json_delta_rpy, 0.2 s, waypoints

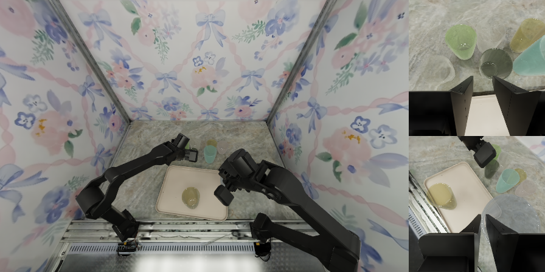R 159 -131 268, 39 39 -83, 76 -64 6, 5. L 357 70 123, 54 -16 -83, -20 -98 6, 28. Camera -49 -45 795, 63 0 -78, 0 -100 0

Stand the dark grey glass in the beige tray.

{"right": {"position": {"x": -35.8, "y": 50.6, "z": 20.0}, "rotation": {"roll": -0.1, "pitch": -0.5, "yaw": 9.2}, "grip": 0.00}, "left": {"position": {"x": -0.1, "y": -0.5, "z": 0.1}, "rotation": {"roll": 0.0, "pitch": -0.1, "yaw": 0.0}}}
